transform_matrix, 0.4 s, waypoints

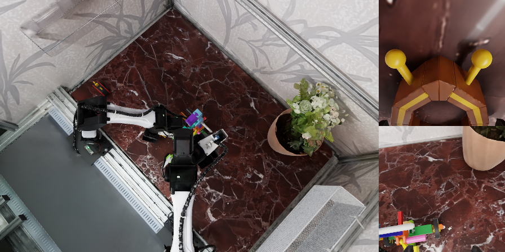R 325 -119 307, 73 -9 -68, -16 -99 -4, 46. L 218 137 21, -14 23 -96, -86 -51 0, 87. Camera 179 -152 1166, 15 15 -98, 71 -70 0
right matrix: 0.669 -0.158 0.727 0.325 -0.133 -0.987 -0.092 -0.119 0.732 -0.035 -0.681 0.307; gripper: 0.046
left matrix: 0.489 -0.861 -0.138 0.218 -0.829 -0.508 0.235 0.137 -0.273 0.000 -0.962 0.021; gripper: 0.087

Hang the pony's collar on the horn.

right matrix: 0.668 -0.158 0.727 0.325 -0.133 -0.987 -0.091 -0.119 0.732 -0.036 -0.680 0.307
left matrix: 0.489 -0.861 -0.142 0.218 -0.831 -0.509 0.227 0.138 -0.268 0.007 -0.964 0.016; gripper: 0.088
